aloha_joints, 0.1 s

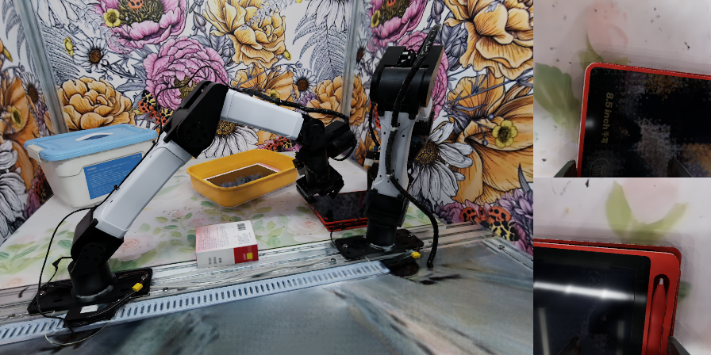R joints -49 74 39 -54 -20 -50, 164 -404 42, 28 21 -94, 6 -98 -21, 59. L joints -77 137 116 -46 -14 -84, 161 -228 47, 32 -32 -89, 11 -92 36, 60. Camera -489 86 411, 90 -22 -39, -23 -97 0
[-1.340, 2.385, 2.030, -0.806, -0.237, -1.474, 0.65, -0.859, 1.298, 0.677, -0.936, -0.356, -0.873, 0.64]

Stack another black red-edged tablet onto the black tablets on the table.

[-1.347, 2.378, 2.040, -0.710, -0.215, -1.466, 0.65, -0.851, 1.294, 0.661, -1.035, -0.417, -0.875, 0.63]
